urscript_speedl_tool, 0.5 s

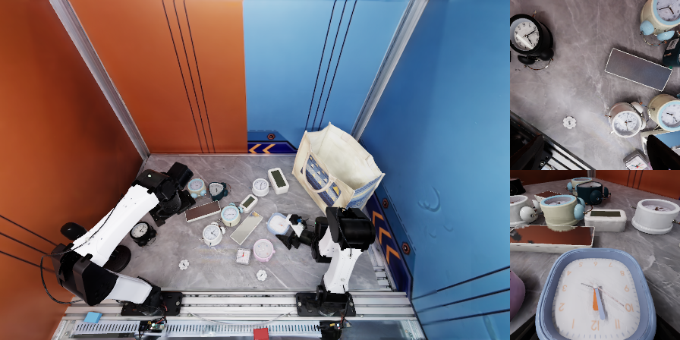R 124 875 405, -78 35 52, 56 1 83, 87. L -290 690 380, -17 97 20, 77 0 64, 94. Camera 901, 0 76 65, 100 0 0

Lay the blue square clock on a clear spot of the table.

speedl(in_tool([-0.003, 0.000, 0.001, 0.00, 0.00, 0.00]), a=5) # right
rq_move(129) # right
speedl(in_tool([0.000, 0.000, 0.000, 0.00, 0.00, 0.00]), a=5) # left
rq_move(0) # left
